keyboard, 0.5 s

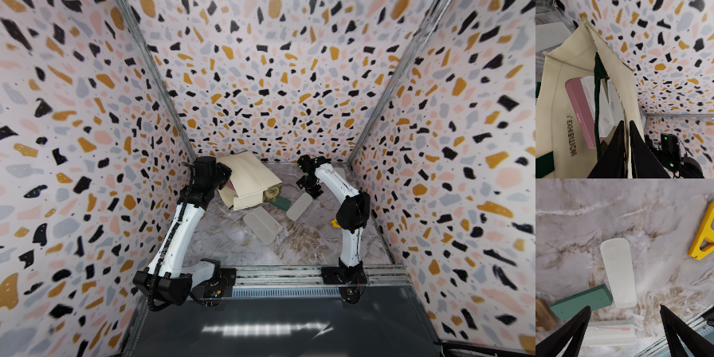R 231 736 509, 9 99 6, 63 -1 -78, 91. L -172 530 489, 17 46 87, 52 -79 31, 5. Camera 885, 1 77 64, 100 -1 0

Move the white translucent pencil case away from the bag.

R> d14 f39 w24 k5 q4 j5 L> x5
